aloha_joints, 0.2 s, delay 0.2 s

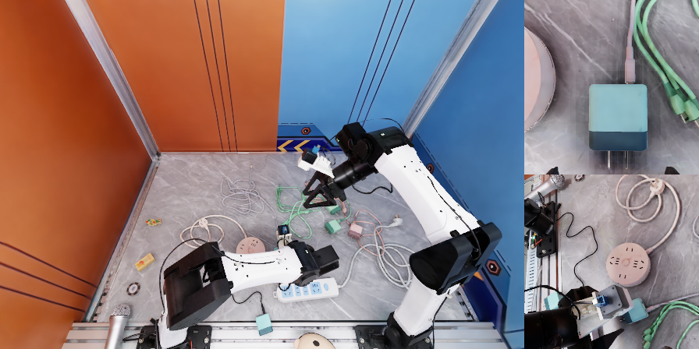R joints 19 107 115 -90 -49 -49, 294 -65 284, -15 74 -65, 92 -13 -37, 55. L joints -69 112 78 -53 -28 -79, 206 -9 52, 47 14 -87, 21 -98 -4, 61. Camera -56 58 793, 65 0 -76, 0 -100 0
[-1.205, 1.957, 1.369, -0.931, -0.496, -1.386, 0.65, 0.340, 1.866, 2.004, -1.569, -0.859, -0.860, 0.59]

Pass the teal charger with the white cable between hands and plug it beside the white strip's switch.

[-1.167, 1.984, 1.316, -0.800, -0.496, -1.328, 0.64, 0.340, 1.866, 2.004, -1.569, -0.859, -0.860, 0.58]
